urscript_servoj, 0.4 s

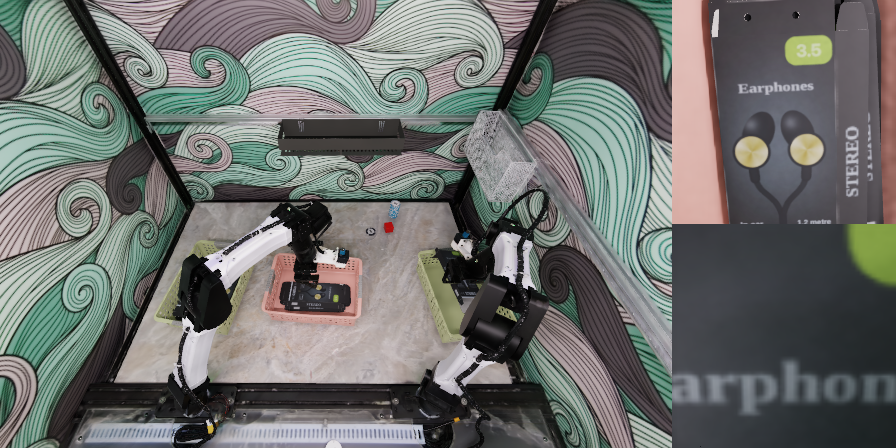R joints -30 99 82 -75 -17 -35, 291 -415 133, 13 26 -96, 11 -96 -25, 70. L joints -40 122 116 -78 10 53, 312 2 142, -2 -19 -98, -100 8 1, 84. Camera -133 -66 883, 65 1 -76, 0 -100 -1
servoj([-0.5173, 1.7322, 1.4351, -1.3034, -0.2911, -0.6104]) # right
rq_move(65) # right
servoj([-0.6927, 2.1324, 2.0321, -1.3693, 0.1674, 0.9337]) # left
rq_move(28) # left

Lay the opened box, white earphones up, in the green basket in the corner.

servoj([-0.5179, 1.7408, 1.3423, -1.1984, -0.2920, -0.6079]) # right
rq_move(76) # right
servoj([-0.7431, 2.2093, 2.0434, -1.2439, 0.2149, 0.8525]) # left
rq_move(45) # left
